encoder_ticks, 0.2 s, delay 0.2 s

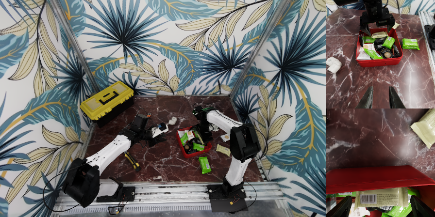R joints 18 108 79 -67 6 93, 307 -219 62, -9 -14 -99, -96 -27 13, 85. L joints -29 77 51 -21 41 35, 251 42 173, 12 -83 -55, -99 -16 2, 22. Camera -109 70 895, 62 -3 -78, -2 -100 2
2253,3272,2948,1280,2116,3107,85,1722,2925,2630,1814,2516,2448,22

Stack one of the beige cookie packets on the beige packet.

2252,3279,2923,1317,2117,3104,86,1722,2925,2630,1814,2516,2448,22
